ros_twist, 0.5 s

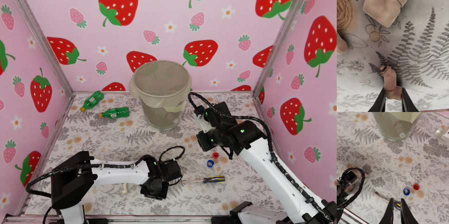R 255 -171 242, 49 25 -83, 46 -89 1, 13. L 118 17 20, 0 0 -100, -22 -98 0, 23. Camera -146 -43 875, 64 0 -76, -1 -100 -1

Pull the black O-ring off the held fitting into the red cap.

right_twist: {linear: {x: 0.000, y: 0.000, z: 0.000}, angular: {x: 0.00, y: 0.00, z: 0.00}}
right_gripper: {position: 0.011}
left_twist: {linear: {x: 0.038, y: -0.031, z: 0.117}, angular: {x: -0.33, y: -0.10, z: -0.42}}
left_gripper: {position: 0.012}
